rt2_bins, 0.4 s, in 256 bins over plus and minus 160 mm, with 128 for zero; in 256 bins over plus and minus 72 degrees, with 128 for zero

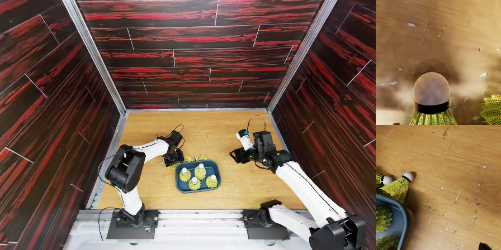R 268 -191 185, 52 40 -76, 40 -89 -20, 64. L 289 128 34, 8 -16 -98, 25 -95 18, 59. Camera -118 45 884, 63 2 -77, 0 -100 -2

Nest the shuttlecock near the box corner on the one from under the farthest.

0 128 128 128 128 128 128 70 128 128 128 128 128 129 128
